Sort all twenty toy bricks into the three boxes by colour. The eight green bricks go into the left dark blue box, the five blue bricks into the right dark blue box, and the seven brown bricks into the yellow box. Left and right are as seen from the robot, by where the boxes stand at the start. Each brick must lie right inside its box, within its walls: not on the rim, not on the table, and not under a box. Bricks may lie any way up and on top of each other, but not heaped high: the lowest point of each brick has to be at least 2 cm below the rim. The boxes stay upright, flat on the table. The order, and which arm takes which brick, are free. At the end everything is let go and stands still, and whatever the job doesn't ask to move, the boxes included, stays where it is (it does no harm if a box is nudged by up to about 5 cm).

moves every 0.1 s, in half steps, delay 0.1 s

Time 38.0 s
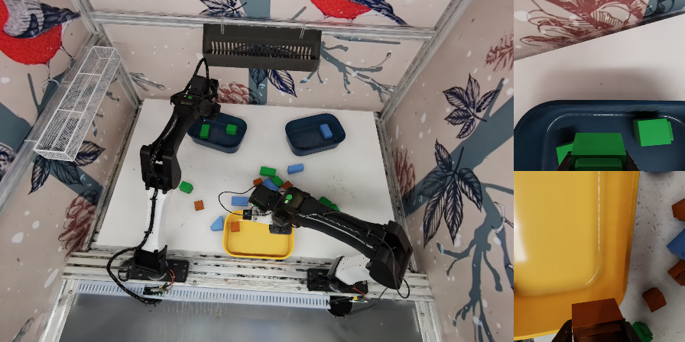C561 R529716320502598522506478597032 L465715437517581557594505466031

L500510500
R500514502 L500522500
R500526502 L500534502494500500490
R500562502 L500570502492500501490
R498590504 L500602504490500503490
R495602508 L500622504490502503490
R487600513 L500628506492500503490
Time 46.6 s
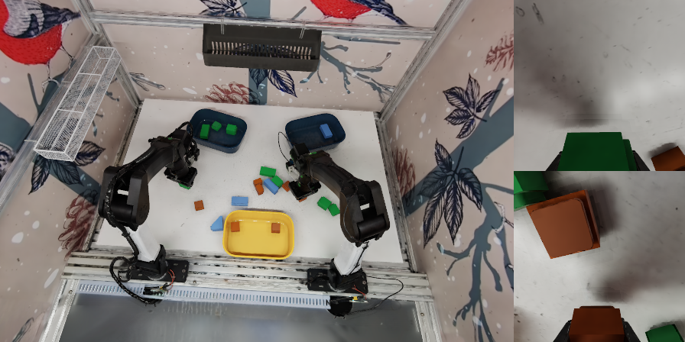C561 R551731350500600500588500547030 L442730365500600501592501460042

R410386418500446500490 L549382563520498493490
R401416401496446498490 L564408578518496493490
R392444395496448496490 L575452589512496493490
R389458400498450498490 L577482599510494493490
R385464404502454500490 L578498605512494493490
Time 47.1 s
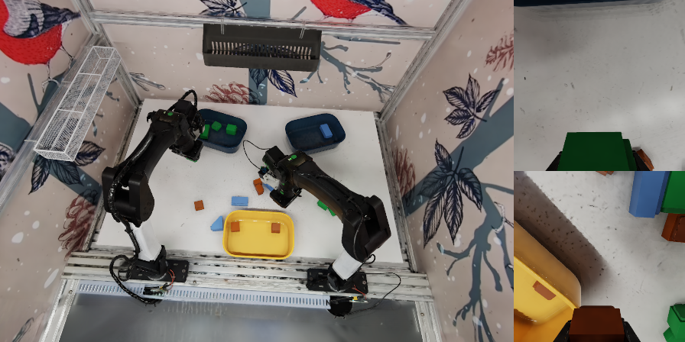C561 R529718332501600498562501578030 L453712385504599516591503460042

R383472408504456502490 L578494611516492493490
R381478412502458502490 L579488617519492491490
R380484414502460500490 L579486619521492490490
R388494424502460500490 L570500605520494493490
R399498429502458500490 L563514590520494493490
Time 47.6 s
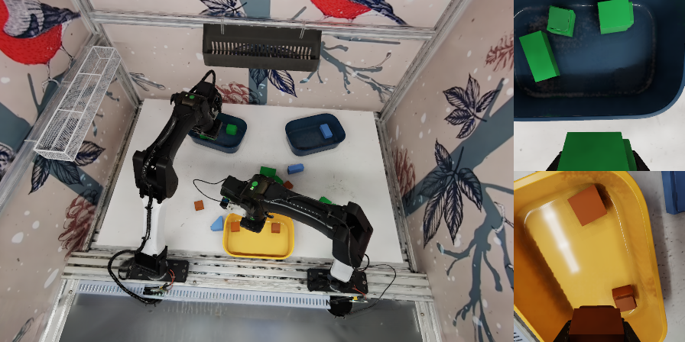C561 R504716312500600499531501595030 L469711410509595530592503462042

R428502451502458500490 L544526559518494493490
R450504470502454500490 L533526542518494493490
R473498488502468500490 L522510530518494493490
R484492497502480502490 L518484529520496493490
R488486503502490504490 L518464527520496493490
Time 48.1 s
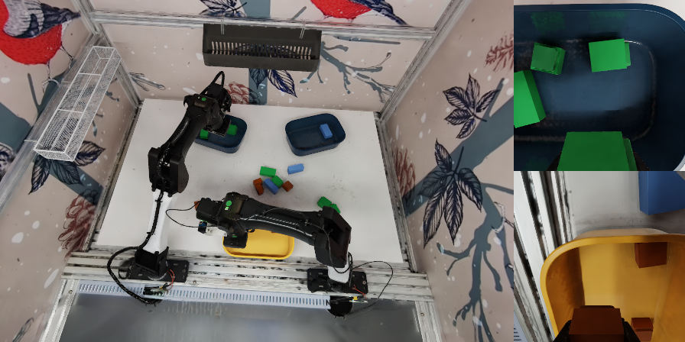C561 R495719305502600499509501600030 L473721416509595531593503464042

R490486505502494504490 L516458521518498493490
R490486505 L513460515516498495490
R490486503 L513460513516498495490
R492488503 L511462511514498495490
R498492502 L508468505510500495490
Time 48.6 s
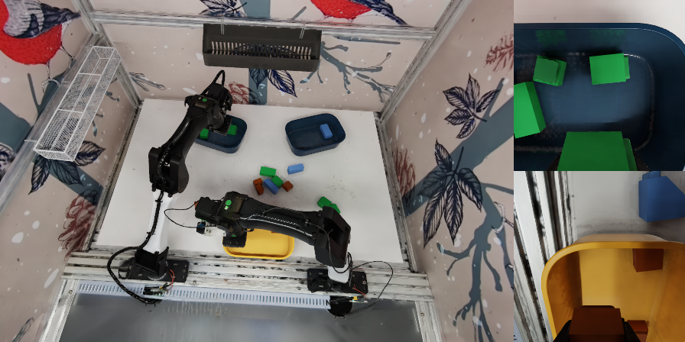C561 R494717305500600499506501600031 L475719418510593537593503465042

L502476504506500498490
L498488500
L498502498
L498504498
L498504498
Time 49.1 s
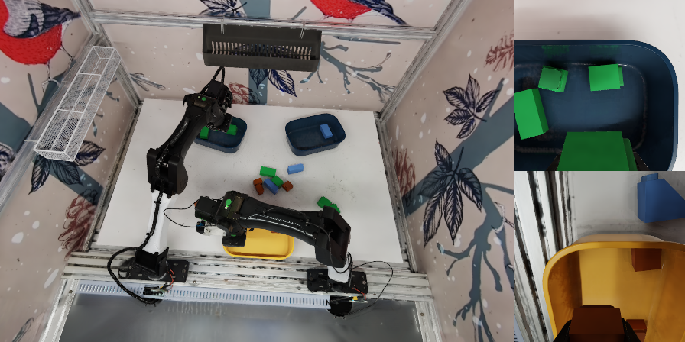C561 R494717305500600499506501600031 L476715419512591540594503465042

L498504498
L498504498
L498504498
L498504498
hold
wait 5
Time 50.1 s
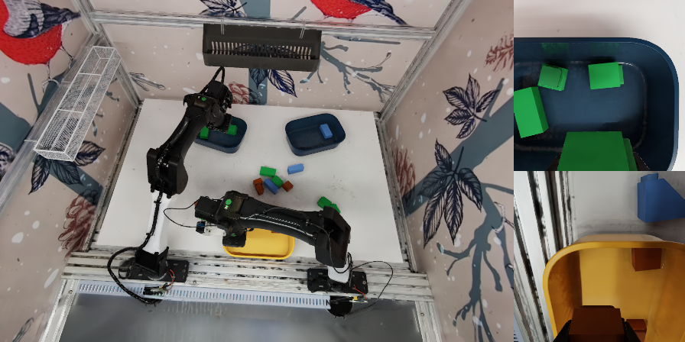C561 R494717305500600499506501600031 L476716419511591539594503465042

R498514500 L502512502
R498526500 L502524504
R498562500 L502560506
R502596498 L502590506
R502612498 L505596510
R492610503 L507578518510500497490
R484584505502502506490 L510544527516500495490
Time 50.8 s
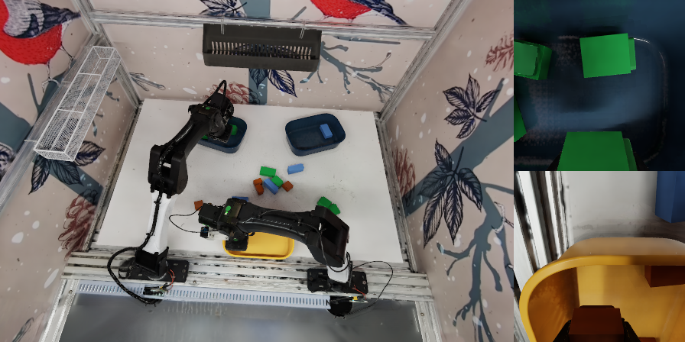C561 R496732304504600498506502600031 L475733416509594533593503464042

R484562505505502508490 L508532526514500495490
R486536505503502508490 L508514522512498495490
R492520503 L505506518510500497490
R498514500 L503506510
R502514500 L500508504
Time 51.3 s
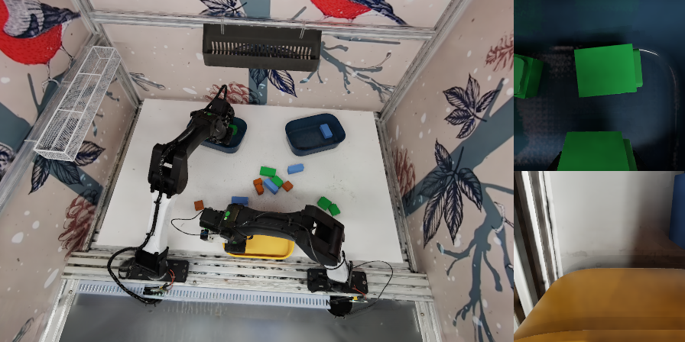C561 R493738305500600500506500600031 L476736419512591539593503465042

R506514498500502498514 L500508502502500500514
R508514497500502498512 L500508500500500500512
R508512497500502498511 L500504502500498500511
R506508498
hold
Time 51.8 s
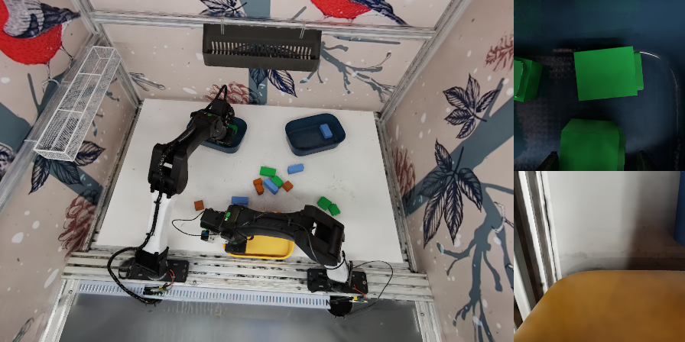C561 R494739305500600499506501600042 L476737419511591539593503465053

hold
R500478500 L498478498
R502454498 L498454496
R511412507500498498500 L497418492
R513374517502496500500 L497388488
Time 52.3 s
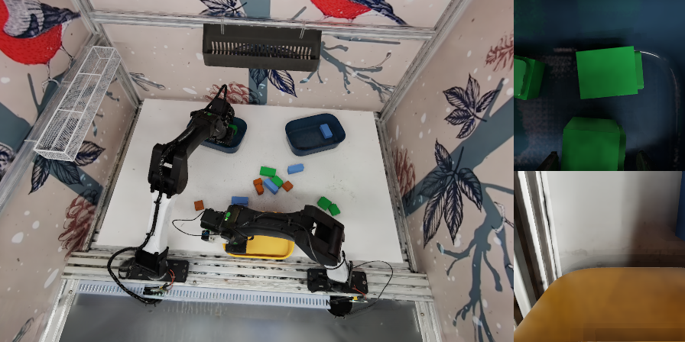C561 R495737305502600499506501600042 L476734419511591539594504465053

R540366551502490500506 L487388455492490497500
R572372581502486498506 L476396420482482497500
R604404613502484494500 L465422376476476496500
R617430626501480492500 L461446350472474496500
R615452626501474492500 L458480333470472498500
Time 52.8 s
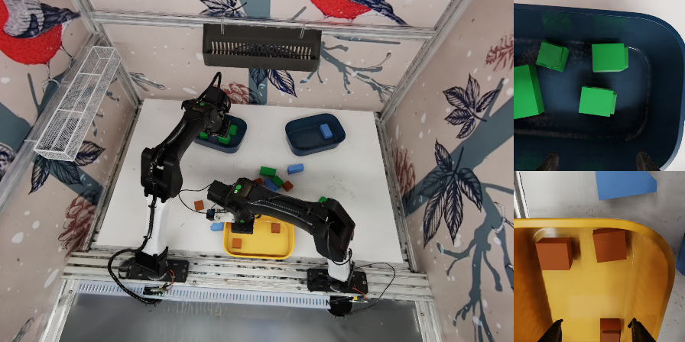C561 R505720323503600499506501600047 L471717407509594534597500474053

R609462626502468494500 L462492340472472496500
R603464627504466496500 L463502346474470498500
R602472629502466494500 L463504350474470498500
R602484629499466492500 L463506348476470498500
R602490629497466490500 L463506346474470500500
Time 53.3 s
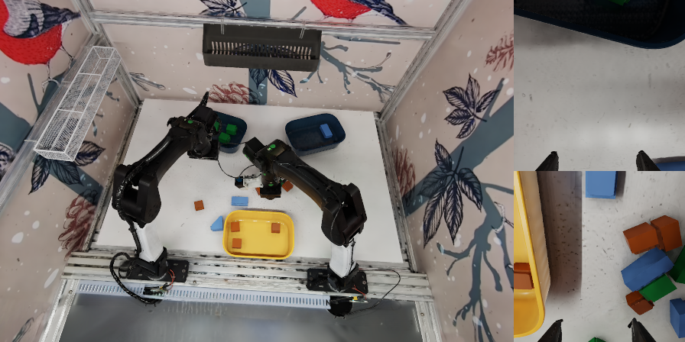C561 R526716351505600502498498600047 L463716377505598521600497491053

R603494627497466490500 L461514344474468500500
R603494625497466490500 L461522344472468500500
R594518610497468490500 L464546360470468502500
R585542594495468488500 L471560378470468504500
R558556556493470488500 L484564417470468504500
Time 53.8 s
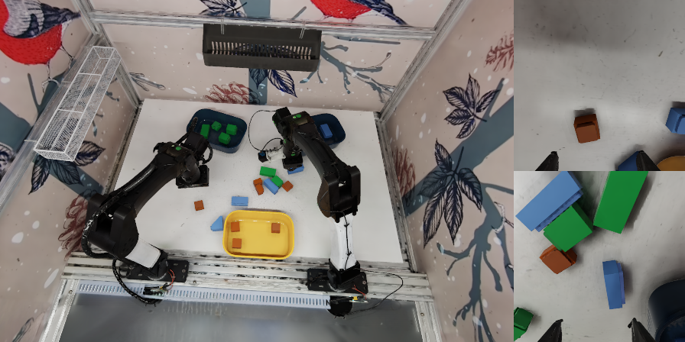C561 R544719377509600504488497599047 L456719352502599512600497508053

R531558536495470490500 L492560448470468504500
R511530517500476494500 L500538474480476501500
R503510508502482498500 L503528482482484501500
R502500504500488498500 L500520478484492501500
R502498500500492498500 L498516478484496501500
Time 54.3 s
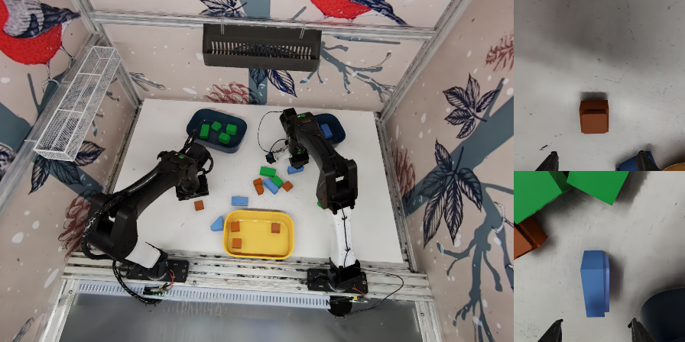C561 R550728383512599503477500597047 L454726346499600504597500523053

R502496498500494498500 L498514478486498501500
R502496498 L498514478484498501500
R502496498 L497512480486498501500
R502496498 L497508484490498501500
R502496496 L497502486494500500500
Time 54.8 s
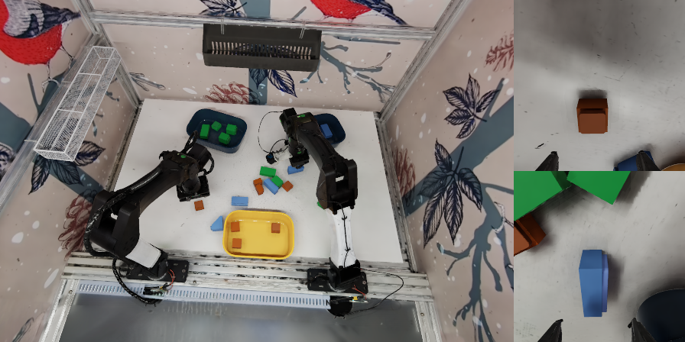C561 R550728383513599503474500597047 L455728345500600500597500524053

R500496496 L497500490
R500496496 L496500494
R500496496 L498500496
R500496496
R500496498
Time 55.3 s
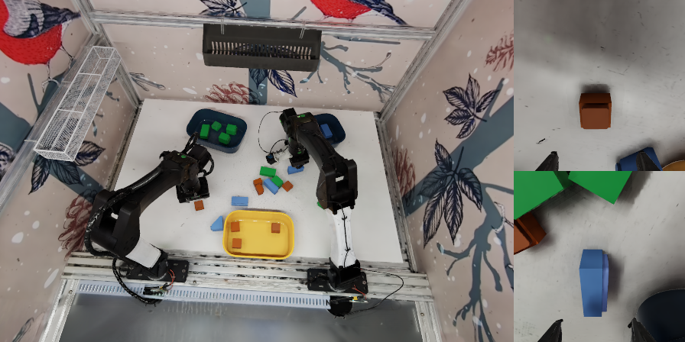C561 R550728383513599503474500597047 L455728344499600498597501524053

R500496498
hold
hold
hold
hold
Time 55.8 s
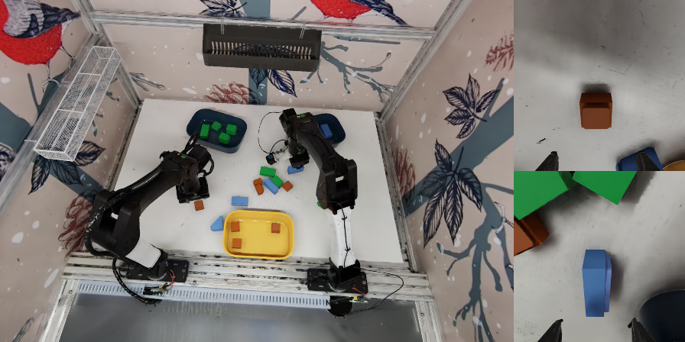C561 R551728383513599502474501597047 L455728344499600498597501524053

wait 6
R504510502 L498512502
R506522504 L496528502
R506550504 L496558502
R506574506 L499578508
R503572508 L501576514
R501558514 L505566520
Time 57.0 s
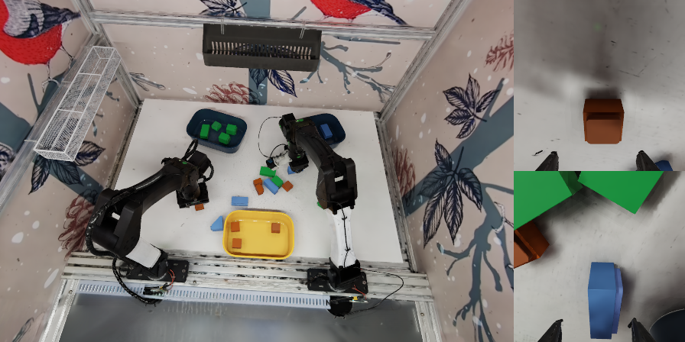C561 R551736381514599500474504596047 L453737341499600496597502524053

R499538516506500502500 L506540522
R501528514 L505522520
R503524508 L503512516
R504522504 L501510510
R504522500 L498510506
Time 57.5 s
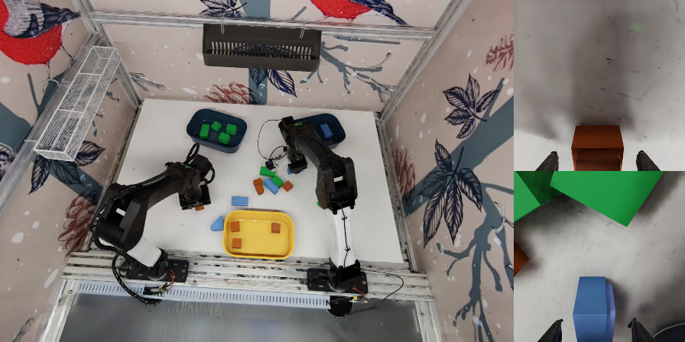C561 R550738383513599504474500597047 L454741343500600499597500524053

R504522500498500500493 L498510504498500502494
R504522498498500500493 L498506504498500502494
R504518498496500500495
R504514500
R504508500 L500496504
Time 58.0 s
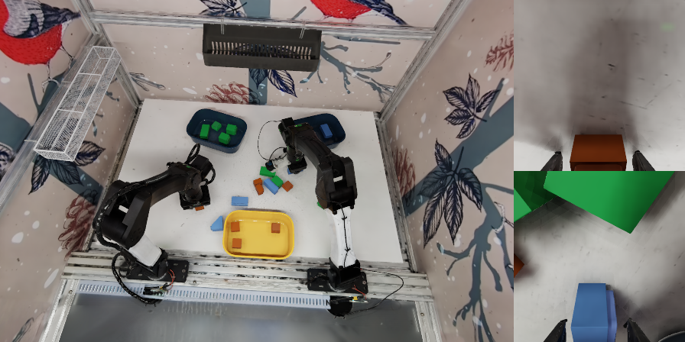C561 R551741383513599503474501597041 L454743343499600497597501524048

L500496504
R500496502502500500460 L500496504502500500460
R498494502502498500460 L500496504502500500460
R498494502502498500478 L500496504502500500470
R498494500500500500478 L500496502502500500470
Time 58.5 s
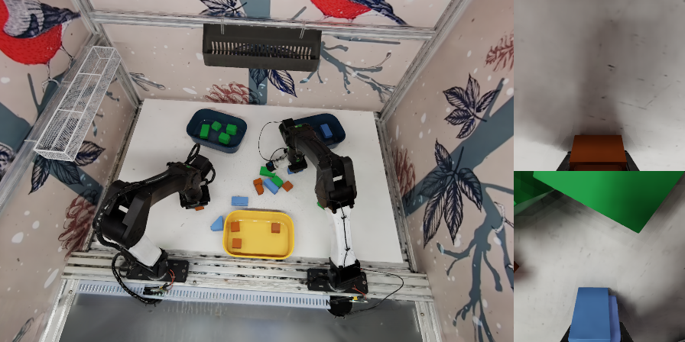C561 R551742383513599502474501596023 L454743343499600498597501524030

R498494500500500500478 L500498502502500500470
R498496500
R498496500
R498470500 L502478498
R498446498 L502456496
R500418500506514504490 L511414489500502500490
R502404496512530505490 L519382483500506500490
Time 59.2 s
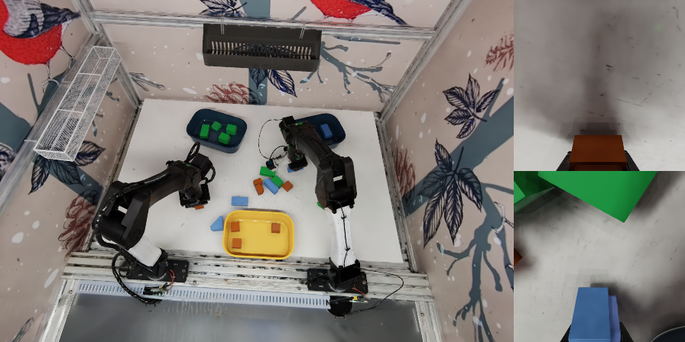C561 R551737384513599504474500597023 L454738345500600499597501524031

R506398496519550509490 L547374457498510502490
R506388502527566512490 L571386429494512502490
R507386516531576516490 L597422401488512505490
R512392525533582520490 L609448392486506507490
R517404537532584522490 L616474391488502507490
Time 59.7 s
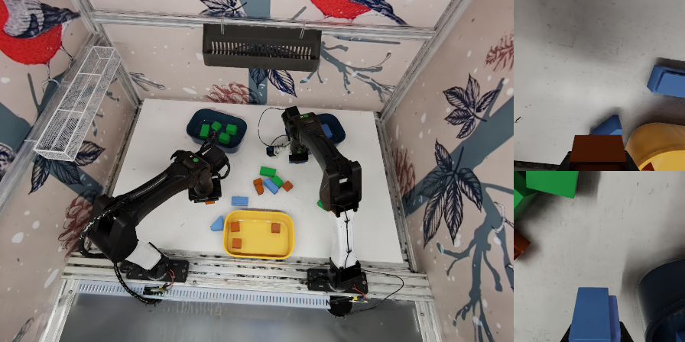C561 R551724385511599510503489599023 L470717338502600503599498511030

R521414543532586524490 L623492399491500509490
R522422555532584528490 L625504405493498509490
R522436561530584530490 L628504409494496506490
R521456569529582534490 L628502413496496506490
R521478575527582536490 L628500413496498506490
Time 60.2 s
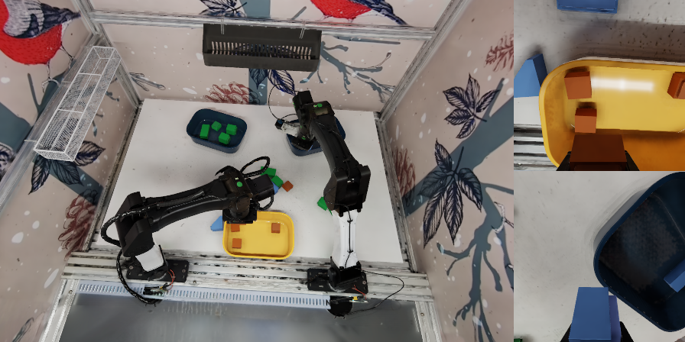C561 R556708395506596527555474579023 L502714316501600500600499499030

R520510579523580538490 L616510417496500506490
R518526587523580540490 L603518422497502508490
R512526585527580542490 L566526441497502510490
R508520582531580544490 L543528457499504510490
R500508562527558534490 L510522475499502510490
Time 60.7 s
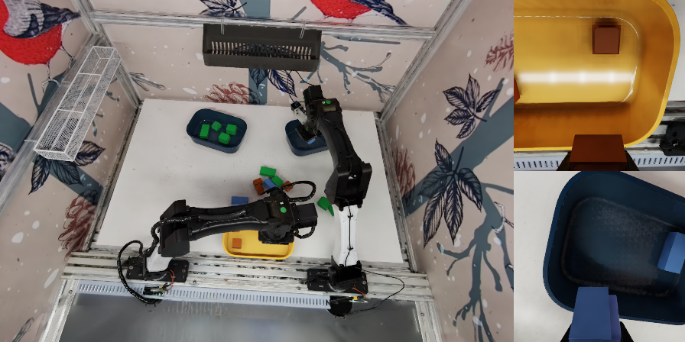C561 R560713405503594534589482543023 L525716303501600500600499492030

R495500544522536524490 L497514486499500508490
R493484537519520517490 L491508493498496506490
R494484529517512511490 L492508495498496506490
R496482524515508509490 L494508494498496506490
R498482522513506507490 L493508492498498506490
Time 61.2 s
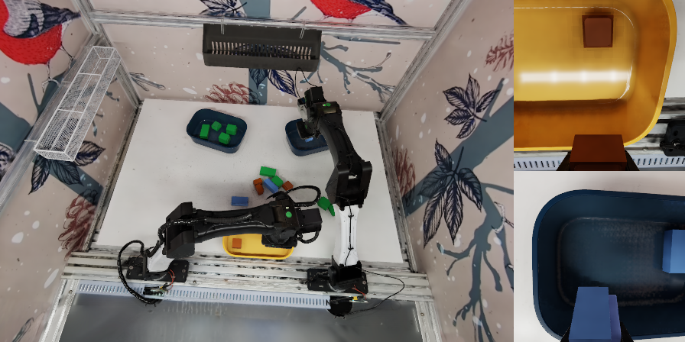C561 R560716409500593538595488529023 L525717302500600500600500491030

R499480518510504505490 L494508494498498506490
R501482514508502503490 L496508496
R501484508506500502490 L498506496
R500486506 L500502496
R500486502
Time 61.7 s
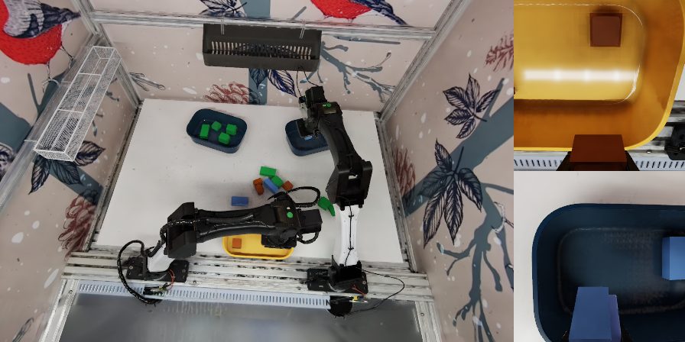C561 R560715411499591541596489526023 L524718302497600499600503493031

R500488500
R500488500
R500488500
R500488500
R500490500
R500492500
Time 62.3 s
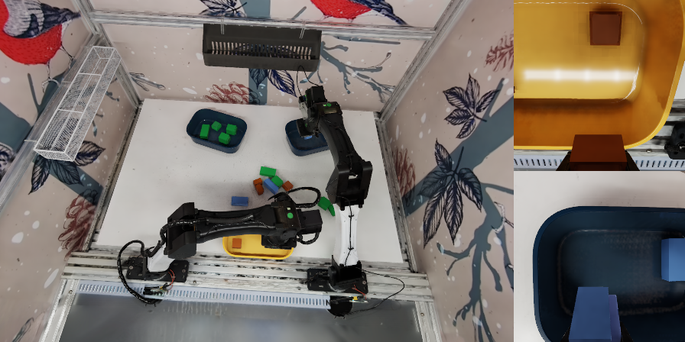C561 R559715411499591541596489526023 L524718302498600499600502493031

R500494498
R500496498
hold
hold
hold
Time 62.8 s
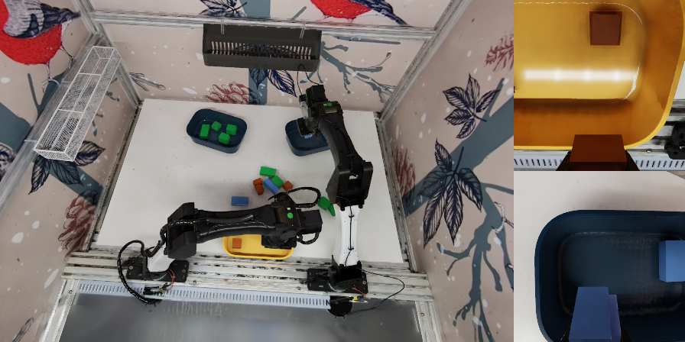C561 R559714411499591542596489526023 L524718302498600499600502493031

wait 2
R500514498 L500512500
R500526500 L500526502
R500560502 L500562500
R500594504 L500594500
R501608508 L502606502
R499606516 L514602503502500494490
R500578524508500501490 L518580505501500490490
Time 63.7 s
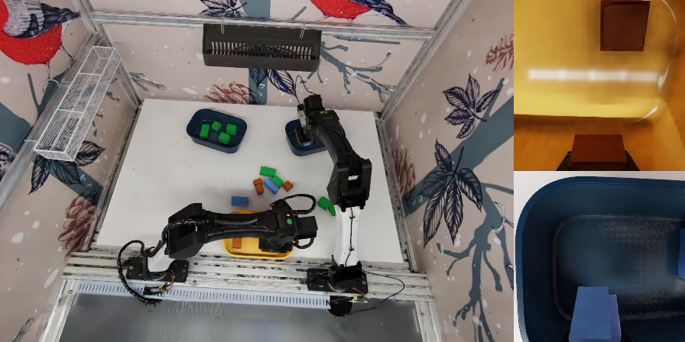C561 R560727409499592539596489527023 L522733301494600499600506492031

R500564524508502501490 L518560505501500490490
R499550518 L516534505501500490490
R501544510 L512518505501500492490
R502544504 L506512504
R502546498 L500510504
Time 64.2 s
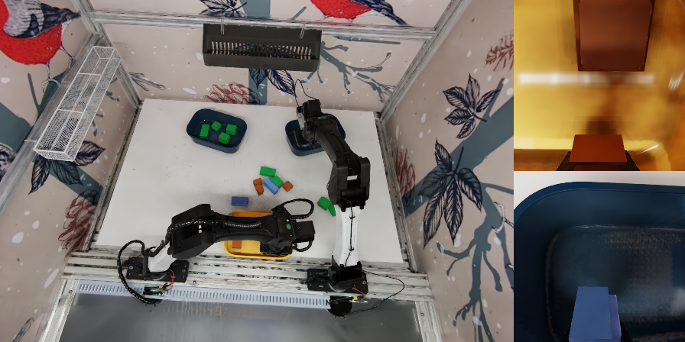C561 R559729412498590544596489526023 L525739301498600499600502492031

R502548496494502500514 L496510502500500500514
R502544496494502498512 L494510502500500502512
R502534498494500500511 L494508502500500502511
R502528498 L498504502
R502518496 L498504502
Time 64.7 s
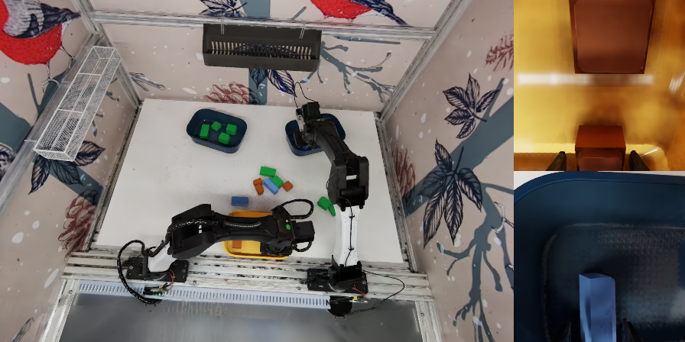C561 R560733412499590543596489527034 L524740301498600499600502492042

R500508496
R498474498 L498484500
R498444498 L498464498
R502398494 L498436500
R503358490 L502408502
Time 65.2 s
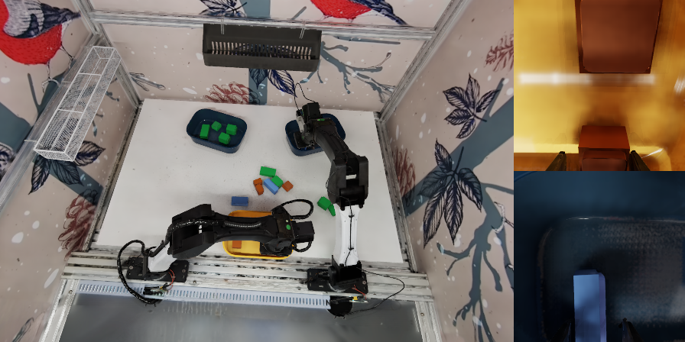C561 R560731412498591542596489526034 L524739301496600499600504492042

R529358456496500498540 L515390515507506489500
R554372420490500499540 L520384523513514483500
R585404376486500497539 L539390545518520477525
R604416358488498499518 L559390564522526472525
R609438348490496499510 L582404584526528468514
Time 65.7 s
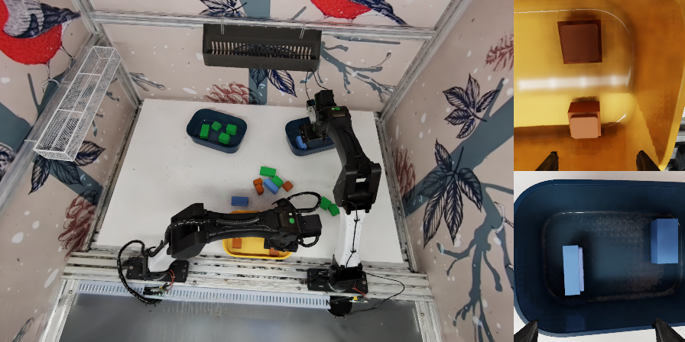C561 R571714400500593537597491524090 L532724305506600504599495485066

R604452358494494498500 L587430596530528472500
R598468363494492498500 L589466598530528478500
R595476367494490500500 L591488594531528482500
R595476369496488500500 L601488595532530478500
R595476367496488500500 L609478598536530473500
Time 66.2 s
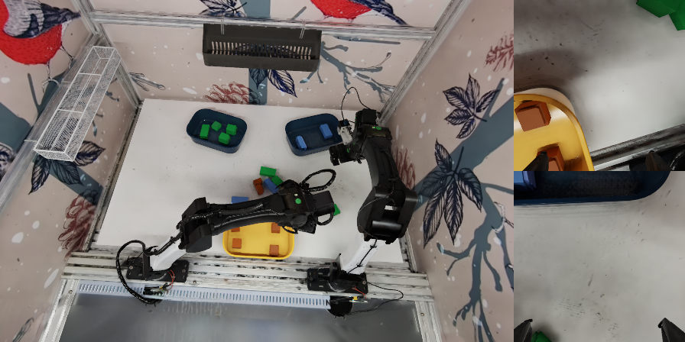C561 R593711375500595530597493522090 L546718320520597514594485470067

R592478363494486498500 L611478600538528471500
R588480361494484500500 L611482598540528469500
R577490368492482501500 L592506584540526471500
R567498375490482501500 L579524570542526471500
R539502405488482501500 L562528552542526469500
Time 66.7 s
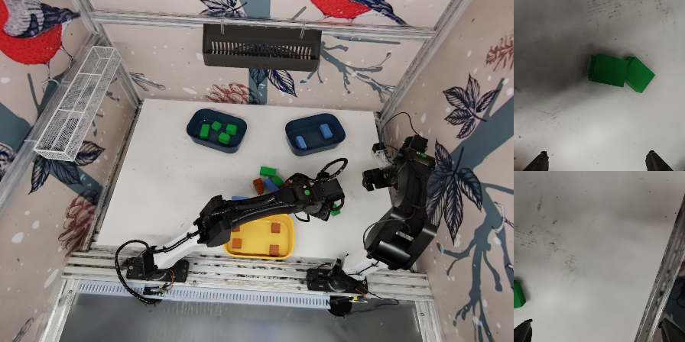C561 R619711348502597526598493520090 L563726336534590526585482450067

R517504431488482503500 L557512540545524463500
R495496460492482503500 L555460534537518459500
R482494475496486504500 L563398536533510456500
R479492481496490504500 L559390536523504460500
R481492483496494504500 L542400529518500469500
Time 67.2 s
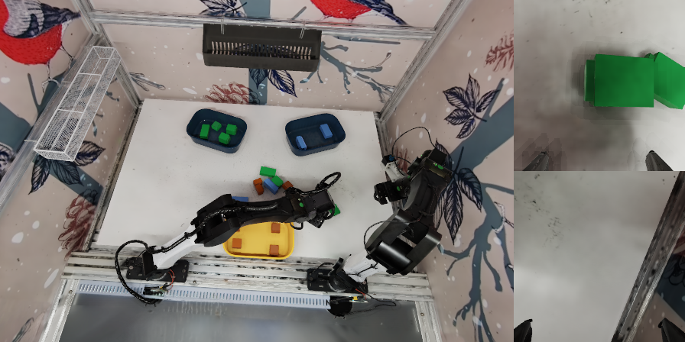C561 R624713341501597522596493526090 L566739337542585532577485438067

R481490483498494504500 L532408524514500475500
R483490483498496504500 L526412522514498477500
R483490487 L524418520511498479500
R489490491 L517436515509498483500
R494494494 L511466509505500490500
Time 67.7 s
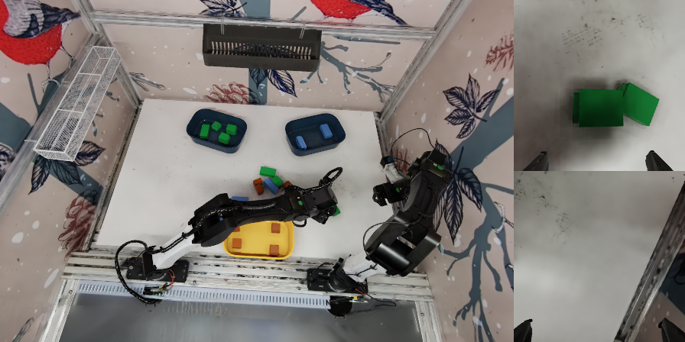C561 R622712340499598522596495527090 L569731340549579536576481438067

R498498498 L506492504
L502510500
L498514498
L498512496
L498512496
L498512498
L498512498
L498512498
L498512498
L498512498
L498512498
L498510498
L498510498
L500510498
L500508498
L500508498
L506512504
L515514509
L525528518
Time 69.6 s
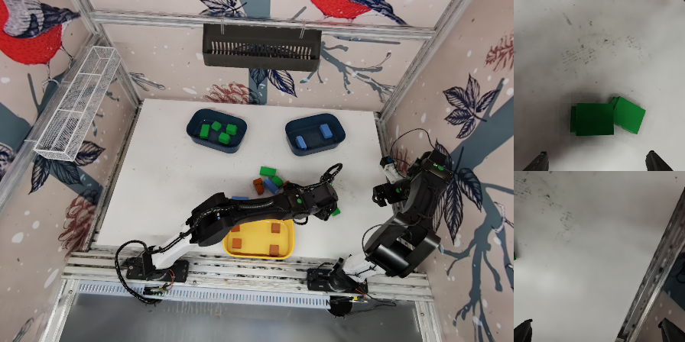C561 R622711339498598521596495528090 L570727341552576538575480437067

L534536526
L523548518
L513556509
L508548501
L510540497
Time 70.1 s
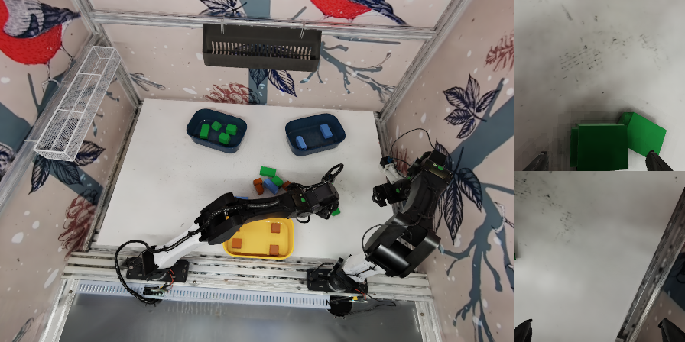C561 R622711339498598521596495528090 L574736345551577538576481438067

L508528497
L508520497
L506512498
L506508498
L504510496
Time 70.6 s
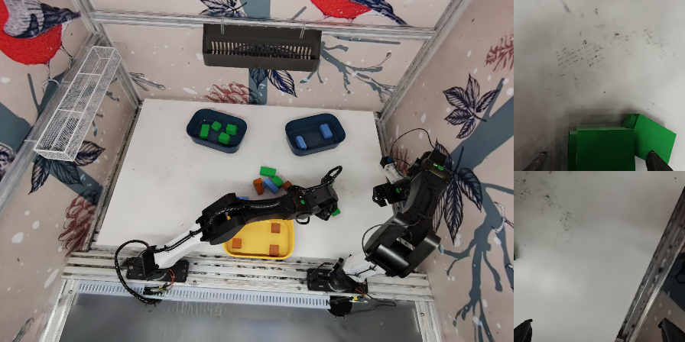C561 R622711339499598522596495528090 L574739345552576538575480437067

L504510496498500500492
L504510496498500500492
L502510496498500502495
L502504498
L504494498
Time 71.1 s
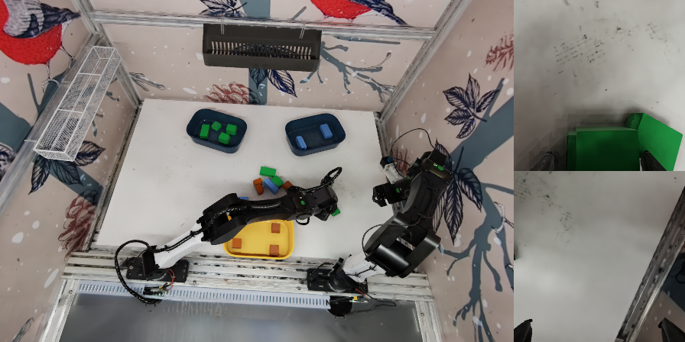C561 R622711339499598522596495528090 L574741345551577538575481437060

L504490500
L504490500500500498460
L502492500500498498460
L500494500500498500460
L500496500500500500460
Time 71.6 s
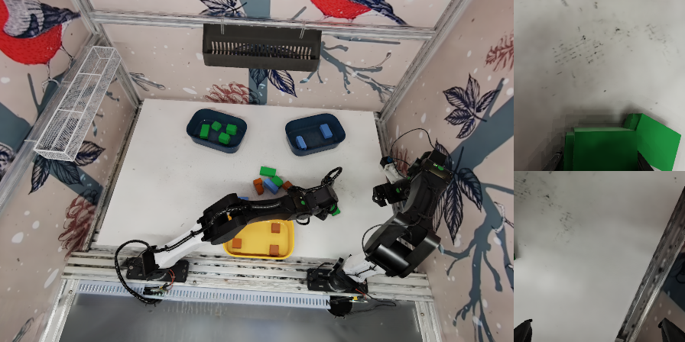C561 R622711339499598522596495528090 L575741345552577538575480437046

L500496502500498500460
hold
hold
L498470502
L496440502
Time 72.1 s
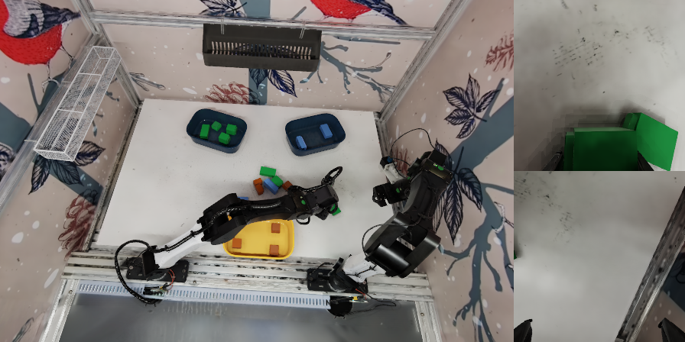C561 R622711339499598522596495528090 L575740345551577538576480438046

L488394507
L481356509500496502490
L446340528498494506490
L417330548498492506490
R490494503498494500500 L373368573497490510490
